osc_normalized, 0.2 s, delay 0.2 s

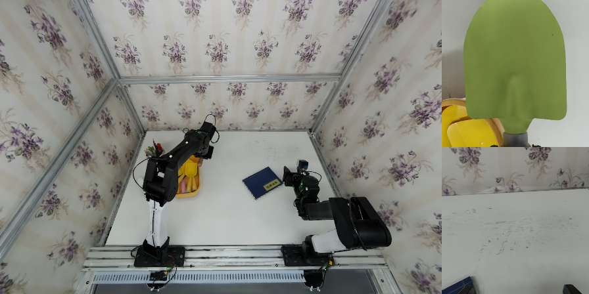R 362 -300 121, 97 -2 -23, -3 -100 -5, 59. L 458 150 114, 37 9 -92, -17 -97 -16, 21. Camera -129 47 877, 64 0 -76, 0 -100 -1

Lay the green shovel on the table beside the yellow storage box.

[0.000, 0.000, 0.000, 0.000, 0.000, 0.000, -0.34, 0.038, -0.038, -0.197, -0.001, 0.011, 0.009, 1.00]
